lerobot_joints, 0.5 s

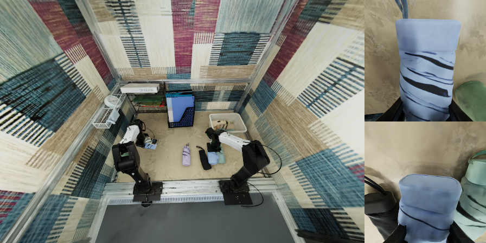R joints 25 95 60 -56 0 26, 247 -187 43, -3 -1 -100, -2 -100 1, 45. L joints 11 97 75 -66 0 112, 301 364 93, -1 0 -100, -98 18 1, 48. Camera -112 59 889, 63 -1 -78, -2 -100 -1
{"right_j1.pos": 25.3, "right_j2.pos": 94.8, "right_j3.pos": 59.6, "right_j4.pos": -55.7, "right_j5.pos": -0.1, "right_j6.pos": 26.3, "right_grip.pos": 51, "left_j1.pos": 11.0, "left_j2.pos": 97.4, "left_j3.pos": 74.6, "left_j4.pos": -66.5, "left_j5.pos": 0.1, "left_j6.pos": 112.1, "left_grip.pos": 54}

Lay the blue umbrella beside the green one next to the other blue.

{"right_j1.pos": 37.8, "right_j2.pos": 91.3, "right_j3.pos": 68.1, "right_j4.pos": -67.0, "right_j5.pos": 0.2, "right_j6.pos": 25.0, "right_grip.pos": 39, "left_j1.pos": 11.0, "left_j2.pos": 97.4, "left_j3.pos": 74.6, "left_j4.pos": -66.5, "left_j5.pos": 0.1, "left_j6.pos": 112.1, "left_grip.pos": 38}
